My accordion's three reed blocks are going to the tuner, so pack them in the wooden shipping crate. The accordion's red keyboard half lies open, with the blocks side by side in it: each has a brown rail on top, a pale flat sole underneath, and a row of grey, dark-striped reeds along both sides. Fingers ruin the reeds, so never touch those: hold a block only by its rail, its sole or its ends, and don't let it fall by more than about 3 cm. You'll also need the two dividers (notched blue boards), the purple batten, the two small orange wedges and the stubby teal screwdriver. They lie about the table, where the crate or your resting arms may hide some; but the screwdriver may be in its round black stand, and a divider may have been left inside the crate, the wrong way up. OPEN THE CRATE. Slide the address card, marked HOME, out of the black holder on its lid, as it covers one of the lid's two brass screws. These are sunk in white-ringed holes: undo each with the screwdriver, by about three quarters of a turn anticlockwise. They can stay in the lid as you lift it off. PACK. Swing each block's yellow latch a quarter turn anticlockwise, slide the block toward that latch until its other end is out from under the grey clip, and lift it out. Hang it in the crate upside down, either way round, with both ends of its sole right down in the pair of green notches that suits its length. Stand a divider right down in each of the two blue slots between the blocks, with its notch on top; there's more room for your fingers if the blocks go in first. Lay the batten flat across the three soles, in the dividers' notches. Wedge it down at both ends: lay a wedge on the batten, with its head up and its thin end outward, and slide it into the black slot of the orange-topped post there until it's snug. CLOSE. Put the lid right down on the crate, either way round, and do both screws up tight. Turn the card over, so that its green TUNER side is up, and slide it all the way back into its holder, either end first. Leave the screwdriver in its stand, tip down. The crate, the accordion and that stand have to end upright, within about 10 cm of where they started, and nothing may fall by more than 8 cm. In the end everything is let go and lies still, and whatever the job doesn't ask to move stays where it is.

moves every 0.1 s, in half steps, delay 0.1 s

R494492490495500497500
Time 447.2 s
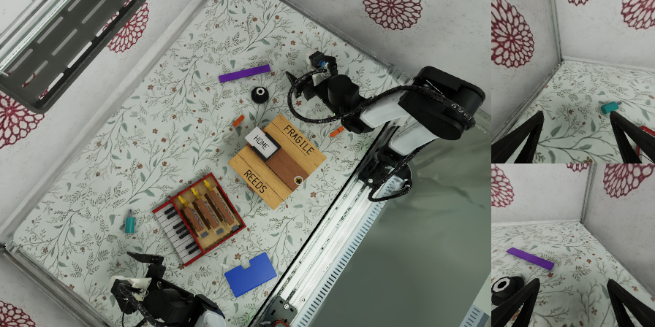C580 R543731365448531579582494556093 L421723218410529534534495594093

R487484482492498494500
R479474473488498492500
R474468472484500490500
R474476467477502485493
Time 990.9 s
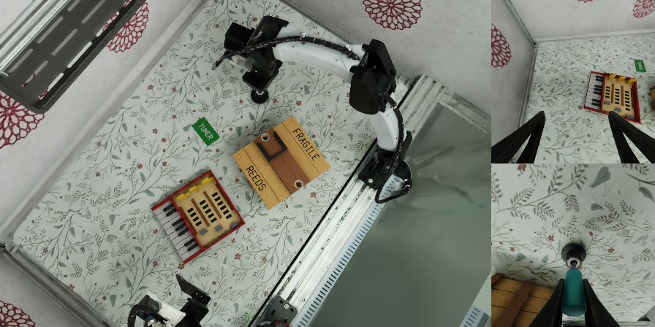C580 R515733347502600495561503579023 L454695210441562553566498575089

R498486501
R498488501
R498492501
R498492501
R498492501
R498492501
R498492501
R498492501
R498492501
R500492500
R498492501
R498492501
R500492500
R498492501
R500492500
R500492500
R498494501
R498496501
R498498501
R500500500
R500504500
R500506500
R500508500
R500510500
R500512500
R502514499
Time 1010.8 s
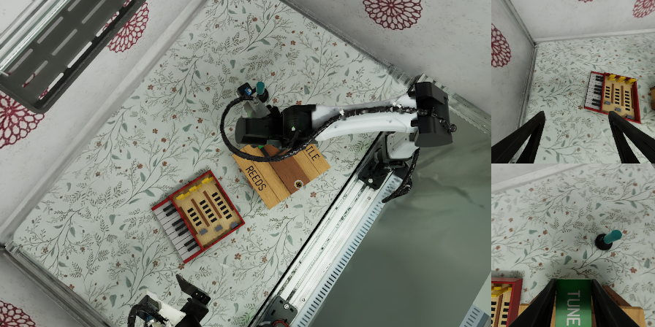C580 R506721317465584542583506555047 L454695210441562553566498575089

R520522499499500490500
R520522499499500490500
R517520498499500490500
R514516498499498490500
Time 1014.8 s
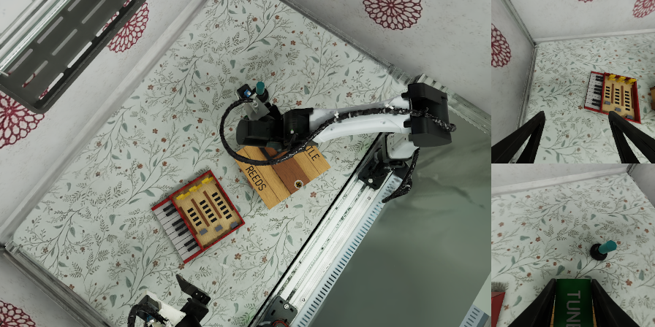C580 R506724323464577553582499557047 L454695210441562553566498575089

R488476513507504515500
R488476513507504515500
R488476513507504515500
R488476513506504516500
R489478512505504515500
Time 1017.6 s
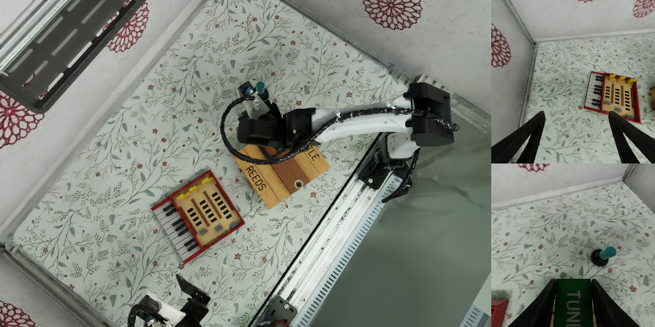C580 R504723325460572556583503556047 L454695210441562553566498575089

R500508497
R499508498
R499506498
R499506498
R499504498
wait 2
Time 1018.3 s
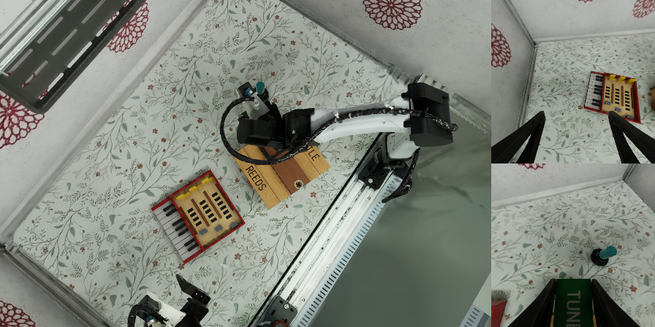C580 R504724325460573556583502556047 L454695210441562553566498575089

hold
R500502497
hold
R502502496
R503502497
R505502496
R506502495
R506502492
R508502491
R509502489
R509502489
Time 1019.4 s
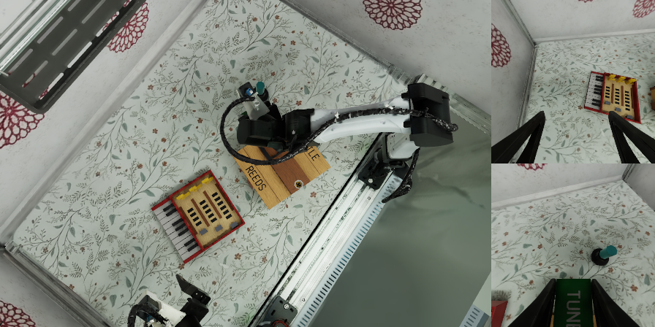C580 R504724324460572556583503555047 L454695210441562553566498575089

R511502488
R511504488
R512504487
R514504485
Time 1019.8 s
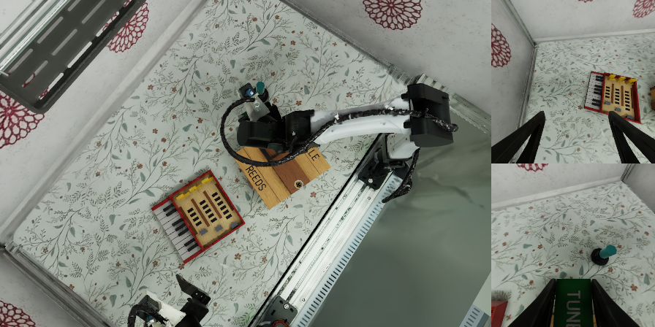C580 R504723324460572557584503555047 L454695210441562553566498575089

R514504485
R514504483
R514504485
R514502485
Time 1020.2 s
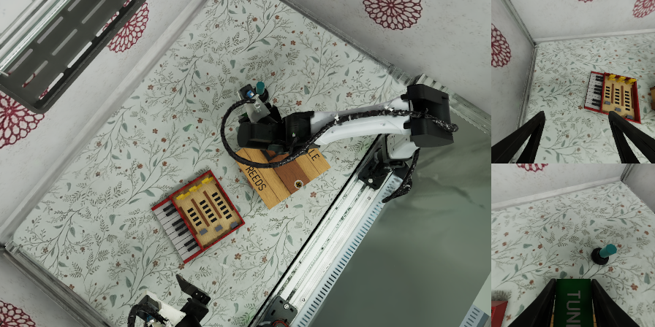C580 R504724323460572557584503555047 L454695210441562553566498575089

R514502488
R514502488
R514502488
R514502488
R512500492
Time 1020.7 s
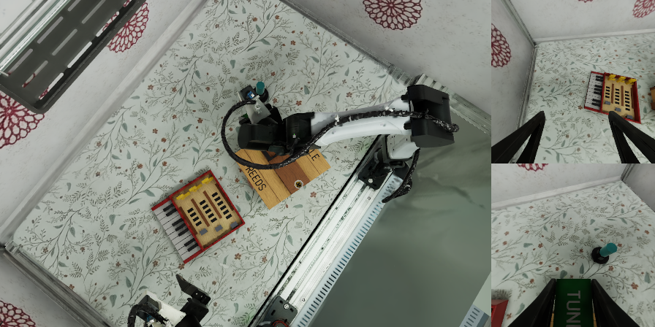C580 R504724323460572557584503555047 L454695210441562553566498575089

R509500495
R506500498
hold
hold
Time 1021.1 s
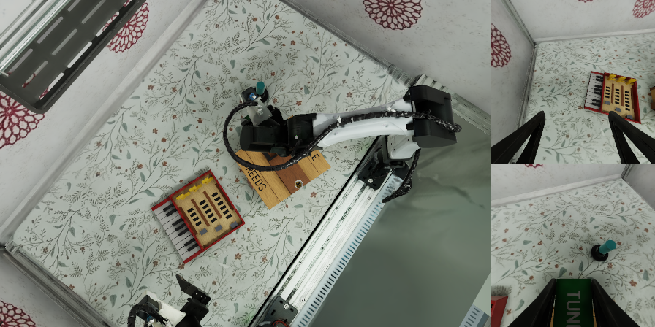C580 R506724322460573556583503555047 L454695210441562553566498575089

hold
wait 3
R502498499
R505498493500498500500
R507498489
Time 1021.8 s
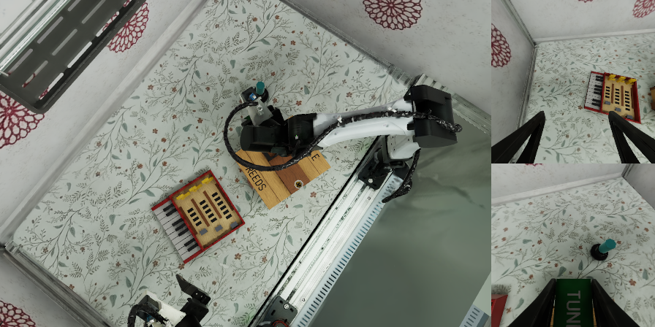C580 R506724321461573556583502555047 L454695210441562553566498575089

R507500489
R508500491
R506498492
R508498491
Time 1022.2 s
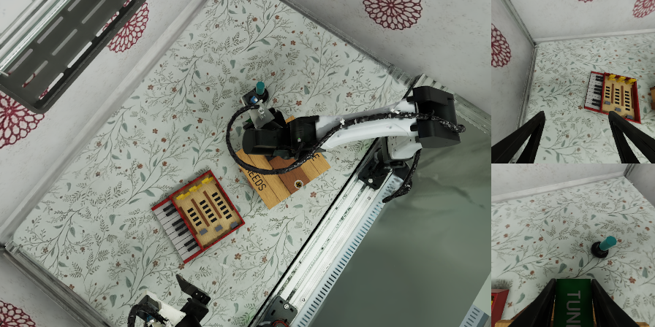C580 R507724319460573555582502557047 L454695210441562553566498575089

R509498492
R509498492
R508498493500504500500
R508498493
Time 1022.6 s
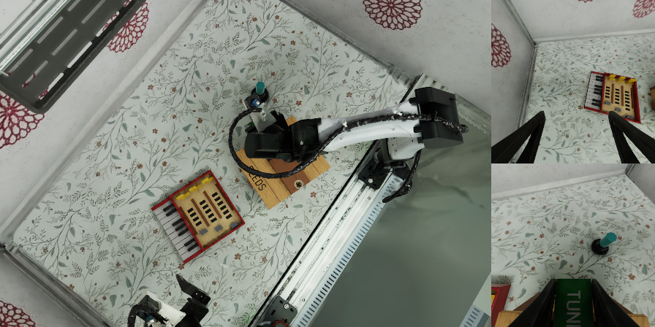C580 R508725317460574554582502557047 L454695210441562553566498575089

R508498493
R509498492
R509498492
R507498496
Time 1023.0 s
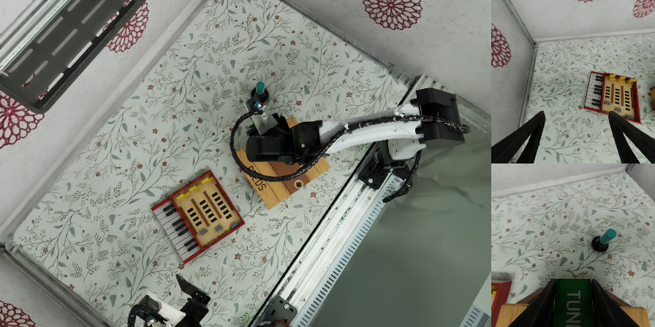C580 R509725315460575554582502557047 L454695210441562553566498575089

R504498502
R503498503
R501498504
R501498504
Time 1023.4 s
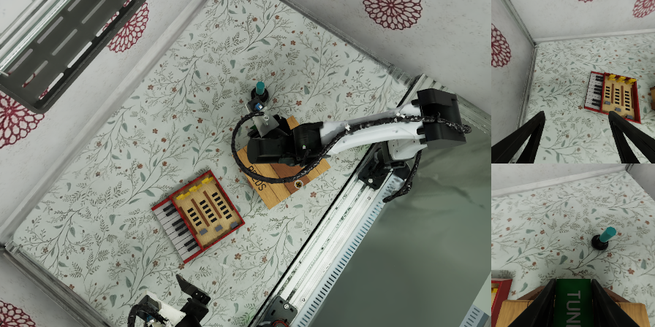C580 R510725315461575553582503557047 L454695210441562553566498575089

R501496504
R501498504
R501498504
R500498506
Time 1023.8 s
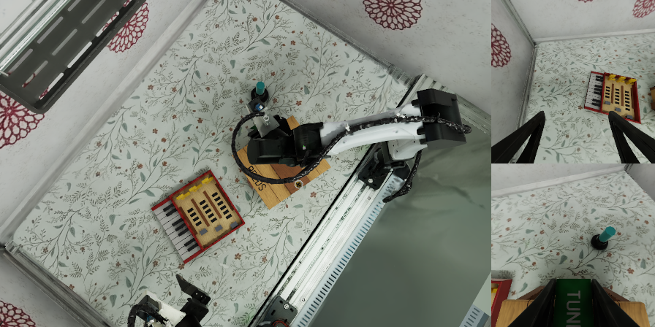C580 R510725315461574554582502557047 L454695210441562553566498575089

R500498506
R498498504
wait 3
R500498497
R503498492
R507498489
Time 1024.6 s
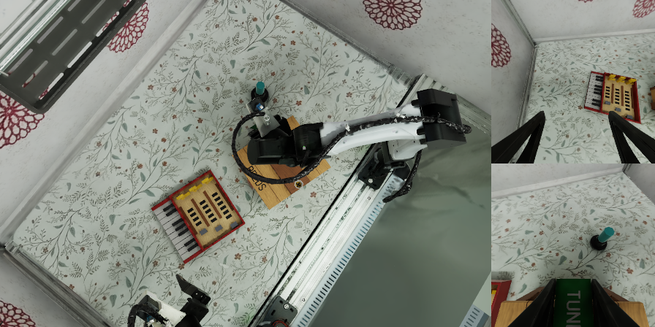C580 R510724315461574555583502556047 L454695210441562553566498575089

R508498485
R510498487
R510498487
R509498489
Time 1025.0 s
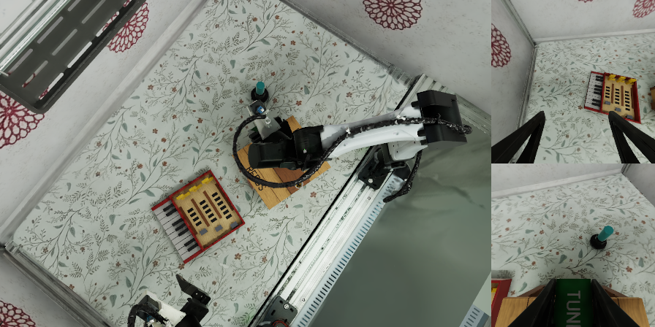C580 R511724314461573556583502556047 L454695210441562553566498575089

R509498489
R509498489
R508498488
R508498488
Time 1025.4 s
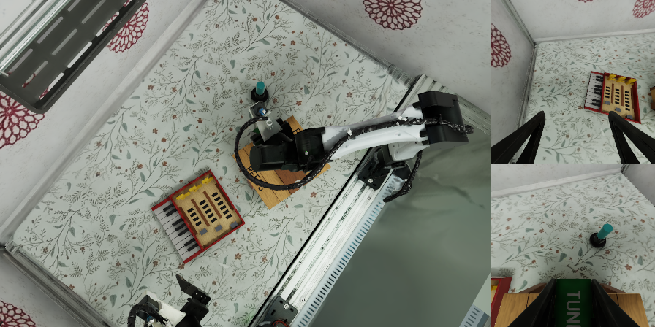C580 R512724312461573556583502556047 L454695210441562553566498575089

R508498488
R508498491
R506498495
R505498496
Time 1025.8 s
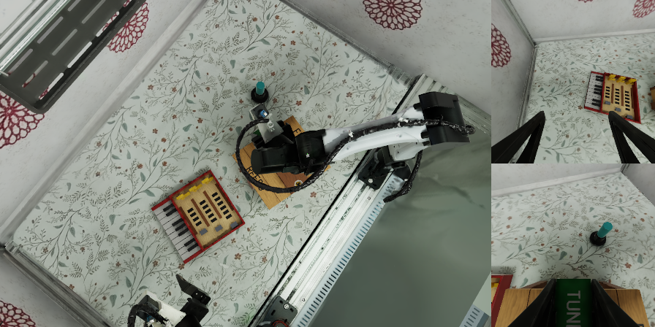C580 R512724311461573556583502556047 L454695210441562553566498575089

R505498496
R505498496
R502498496
R502498496
R502498496
R502498496
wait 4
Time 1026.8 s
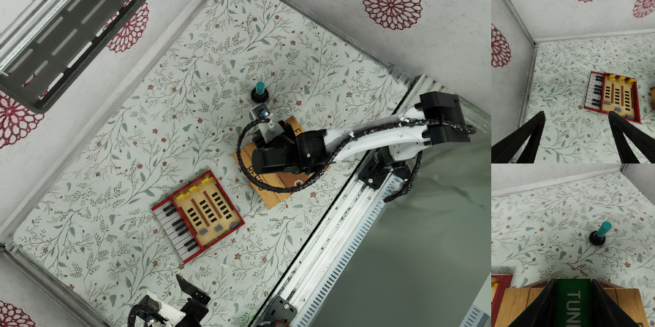C580 R513724311461573556583502555047 L454695210441562553566498575089

hold
hold
hold
hold
R497500497497498500516
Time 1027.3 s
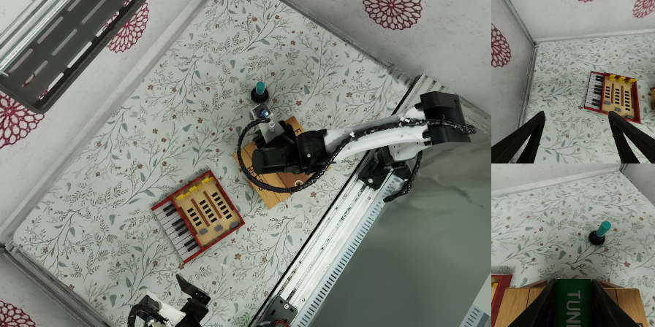C580 R513724311461573556583502555047 L454695210441562553566498575089

R497500497497498500516
R497500500498500501510
R495506507
R495508507
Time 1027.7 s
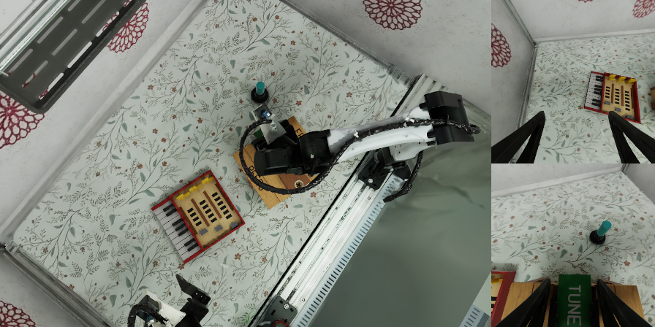C580 R514723310460574555583503556063 L454695210441562553566498575089

R494508505
R494508502
R495508504
R494494505
R492478507
R493448511
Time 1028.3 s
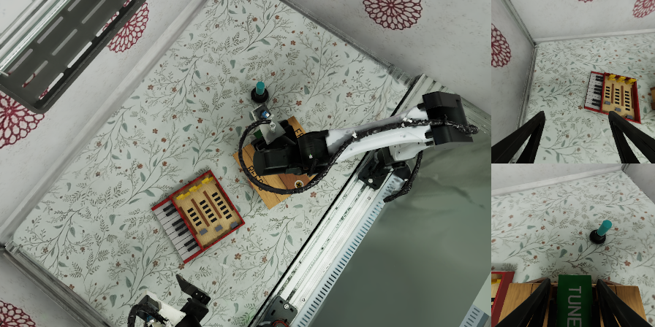C580 R513724310461574555583503556063 L454695210441562553566498575089

R498422513
R526428528502492499500
R556440541504484499500
R577450550504480499500
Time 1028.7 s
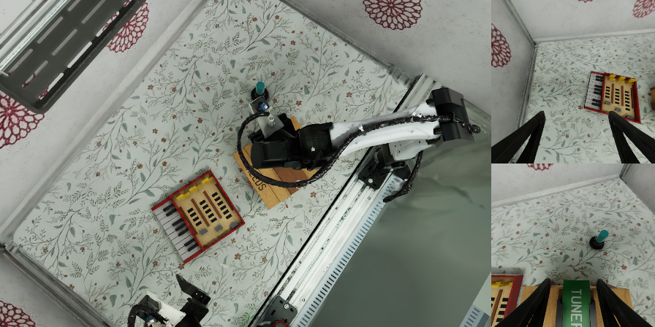C580 R513715313459573554582504557063 L454695210441562553566498575089

R579462549506476500500
R566468543506472500500
R562476542506470500500
R535482525504476502500
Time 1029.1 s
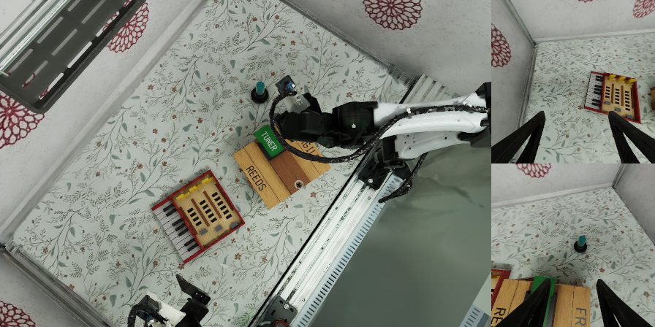C580 R527709323455572552578503563063 L454695210441562553566498575089

R532480522505474503509
R538480526505472503509
R555476537504472505500
R536474524505476506500
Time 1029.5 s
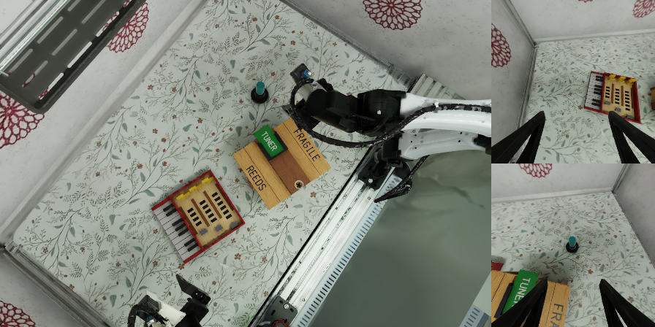C580 R535707329451572549572502569071 L454695210441562553566498575089

R531476518505472506505
R535486520504468502505
R544484530503470503500
R541478523504470505500
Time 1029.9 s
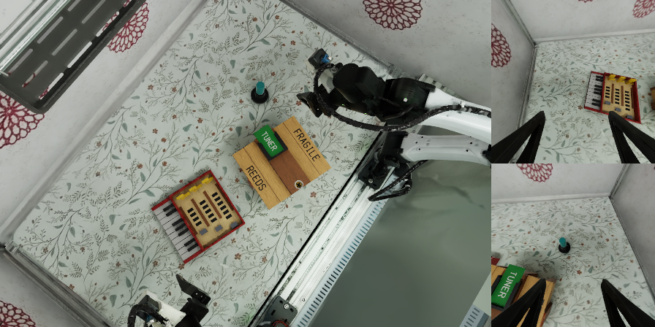C580 R544703337446570547568503573076 L454695210441562553566498575089

R528484508504468502500
R518492500503468500500
R513494497501472502500
R509492495501476504500
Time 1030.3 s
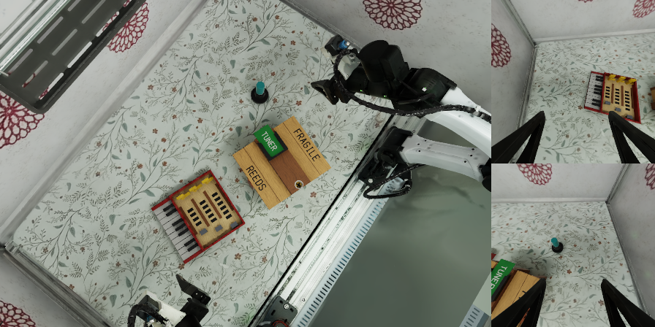C580 R551701342443569544562502578076 L454695210441562553566498575089

R508488493502478506500
R505486493502480506500
R503486495502482506500
R502486496502484506500
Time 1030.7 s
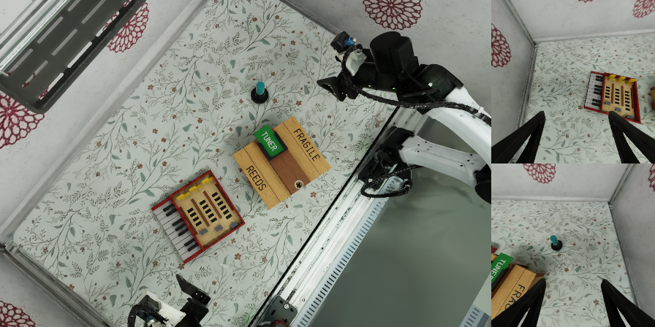C580 R554700344440569541558502581076 L454695210441562553566498575089

R503482497502484506500
R499482496502486506500
R495482494502488506500
R489480491504490507500
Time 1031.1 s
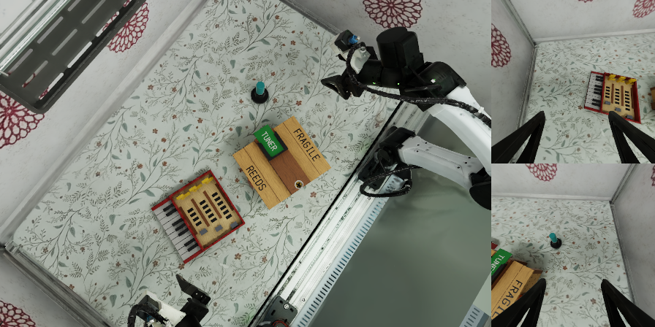C580 R556701345439570538555503583076 L454695210441562553566498575089

R491478492504492507500
R490478495504492507500
R490478495504494507500
R492480497505496506500
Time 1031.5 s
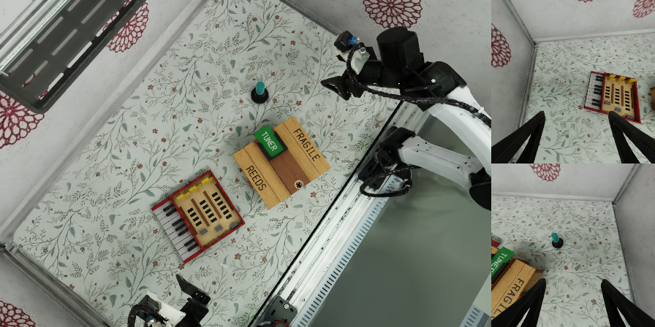C580 R556701344438569537553503585076 L454695210441562553566498575089

R495486497504496505500
R496490498
R497494500
R498496501
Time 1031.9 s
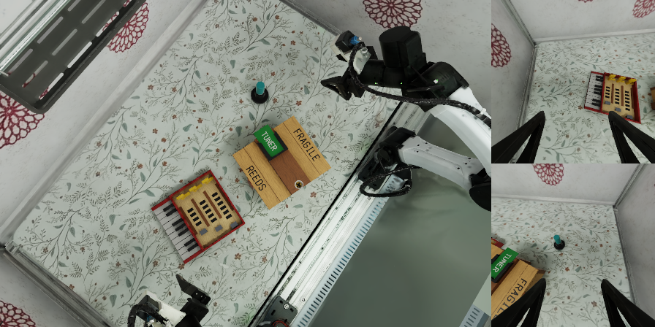C580 R555699344436568536552503586076 L454695210441562553566498575089

R498496501
R500498503
R500498503
hold
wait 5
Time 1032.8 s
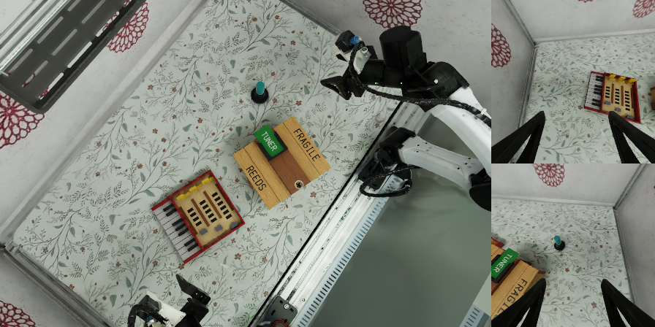C580 R555698344435567536551503586076 L454695210441562553566498575089

hold
hold
hold
hold
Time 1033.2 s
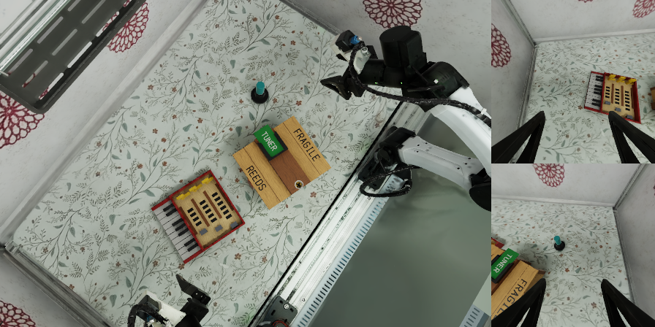C580 R555698344435567537551503586076 L454695210441562552566498575089

hold
hold
hold
hold
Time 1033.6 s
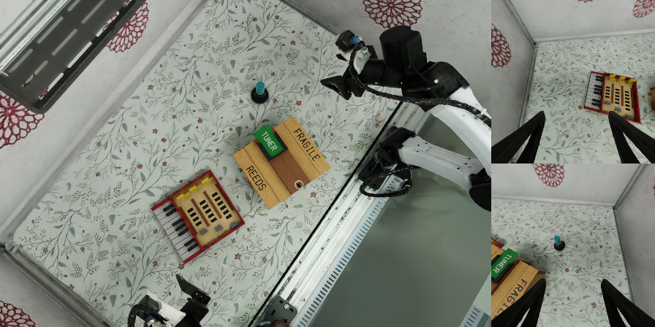C580 R555698344435567537551503586076 L454695210441562552566498575089

done
